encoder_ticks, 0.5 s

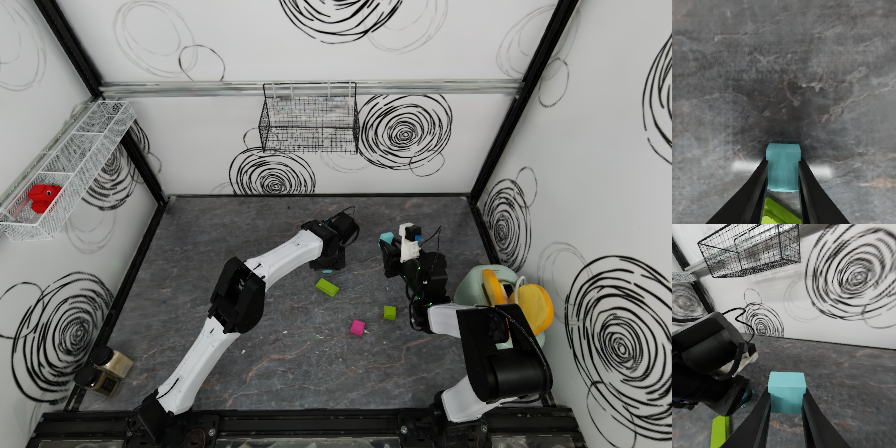R joints 7 89 28 55 -17 8, 410 -205 171, 91 41 -11, 39 -91 -17, 31. L joints -41 149 133 -60 -13 -42, 442 -39 18, 33 2 -94, 2 -100 -1, 31. Camera -119 -55 881, 64 -1 -77, -1 -100 1
2127,3066,2364,2672,1852,2143,31,1578,3744,3565,1360,1900,1575,31

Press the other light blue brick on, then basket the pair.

2127,3066,2364,2672,1852,2143,0,1599,3674,3533,1425,1971,1586,0
